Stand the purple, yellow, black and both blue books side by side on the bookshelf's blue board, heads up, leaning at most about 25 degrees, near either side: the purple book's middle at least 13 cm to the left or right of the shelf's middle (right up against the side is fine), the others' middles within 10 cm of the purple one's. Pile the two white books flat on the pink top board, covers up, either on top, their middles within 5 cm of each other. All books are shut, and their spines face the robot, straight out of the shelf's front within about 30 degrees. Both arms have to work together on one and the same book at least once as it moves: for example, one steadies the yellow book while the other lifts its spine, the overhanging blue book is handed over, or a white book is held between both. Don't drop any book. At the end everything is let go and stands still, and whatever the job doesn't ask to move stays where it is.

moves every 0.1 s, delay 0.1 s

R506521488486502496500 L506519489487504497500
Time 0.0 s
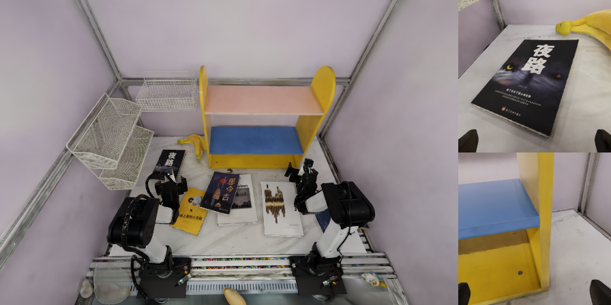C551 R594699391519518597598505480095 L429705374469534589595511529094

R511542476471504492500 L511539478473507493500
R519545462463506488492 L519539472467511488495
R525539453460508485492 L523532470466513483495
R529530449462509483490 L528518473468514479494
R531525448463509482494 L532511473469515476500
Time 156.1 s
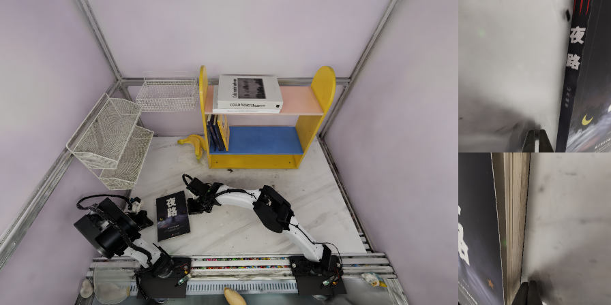C551 R456725335445583493577554533000 L413724323542588525584453527000

R502503499 L516500508
R504507499499501498500 L520500508
R507511498499501496500 L519500508
R508513498498501495500 L515500506500497499500
R510516497498501494500 L513500504500497498500
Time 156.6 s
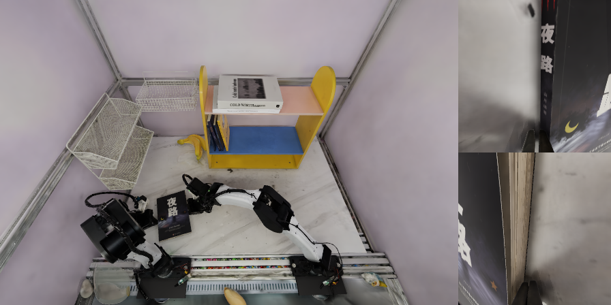C551 R456725335445583493577554533000 L419724325540588524585454525000

R510516497498501494500 L510499503500497497500
R510516497498501494500 L510499503500498497500
R510516497498501494500 L510499503500499496500
R510516497498501494500 L510500502501499496500
R510516497498501494500 L510499502501499496500
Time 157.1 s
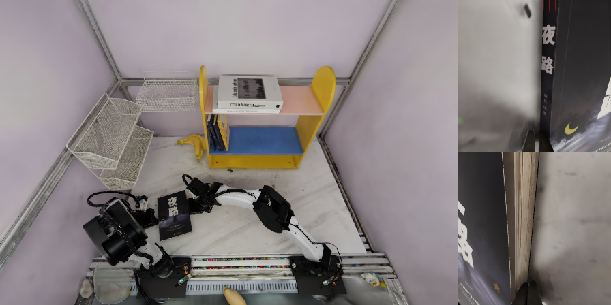C551 R456725335445583493577554533000 L419724325538589524586456526000

R510516497498501494500 L510499502501499496500
R510516497498501494500 L509499503501499496500
R510516497498501494500 L510500502501499496500
R505514494498500496500 L517497498499499490500
R501511491498499498500 L525494494498500485500
R497509489498498500500 L532487491497499480500
R494508487498497501500 L539480488496499475500
R494508488498497501500 L540473489497498474500
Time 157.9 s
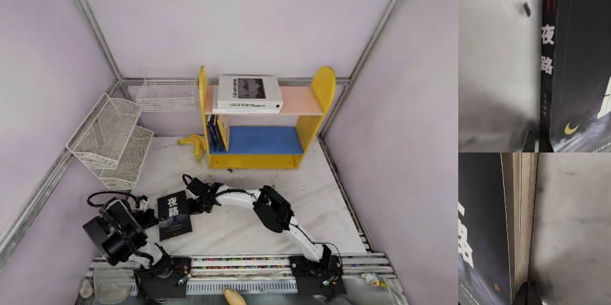C551 R456725335445583493577554533000 L420724324539589523585455527000

R495508488498497501500 L539466493498498474500
R495508488498497501500 L540461495500498473514
R495509488498497501500 L541457495501498472506
R496509489498497500500 L540455497503498469510
R497510489498497500500 L540454499504498466500
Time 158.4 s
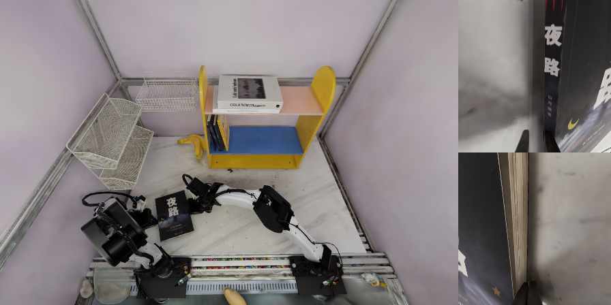C551 R456725335445583493577554533000 L420719322545587521582451528007

R498511489498498499500 L536455502506497465515
R499511490498498499500 L535458504506497465510
R500512490498498498500 L535462506507497466515
R502513491498498498500 L534463508507498468511
R503514491498498497500 L535465510508497468515
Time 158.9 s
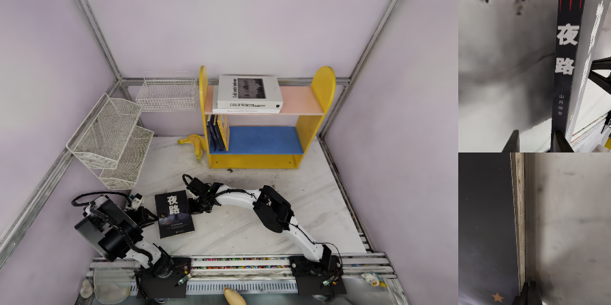C551 R456725335445583493577554532000 L421711323559577525573436525026

R504515492498498497500 L536466511508497468510
R505516492498498496500 L539467512508496467509
R506517492498498496500 L541467513508496467505
R505517491498498496500 L543468513507496467500
R505518489498498496500 L543470512506496469500
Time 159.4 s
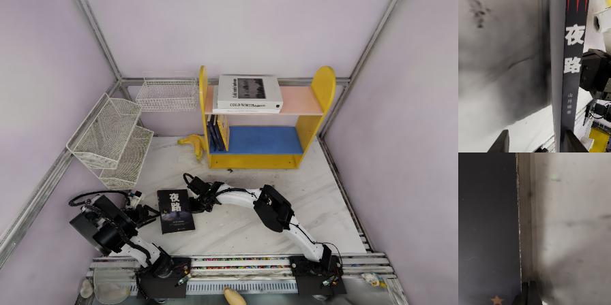C551 R457725337445584494578554531000 L425706326571562532561422516041

R504519488498498496500 L540476509504498473500
R504519488499497495500 L537483507502500478500
R504518488499497496500 L527491503500502484500
R503516489499497496500 L516498499498504492500
R500511491500497498500 L506499497499504497500
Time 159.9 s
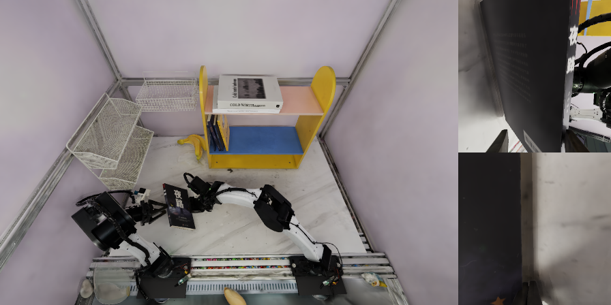C551 R457725337446584494579554530000 L436696330583538540535407514042

R498506492501497500500 L501496497499503499500
R497504493501497500500 L499495499500501499500
R498502494500497501500 L497492501
R498502494500497501500 L498492501
R498502494500497500500 L498492501
